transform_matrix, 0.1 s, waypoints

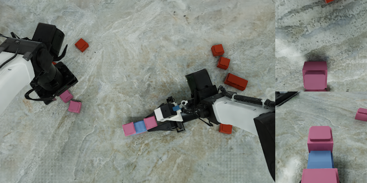R 269 -40 36, -23 93 -30, 97 24 0, 31. L 375 219 55, 0 0 -100, 62 -78 0, 60. Camera 152 2 742, 29 -1 -96, -4 -100 0
right matrix: -0.068 0.971 -0.227 0.269 0.289 0.237 0.927 -0.040 0.955 -0.002 -0.297 0.036; gripper: 0.031
left matrix: 0.782 0.623 -0.003 0.375 0.623 -0.782 0.002 0.219 -0.002 -0.003 -1.000 0.055; gripper: 0.060

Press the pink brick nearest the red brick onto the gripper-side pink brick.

right matrix: -0.066 0.974 -0.217 0.270 0.293 0.227 0.929 -0.040 0.954 -0.002 -0.300 0.036; gripper: 0.000
left matrix: 0.786 0.619 -0.006 0.375 0.619 -0.786 0.004 0.219 -0.002 -0.007 -1.000 0.032
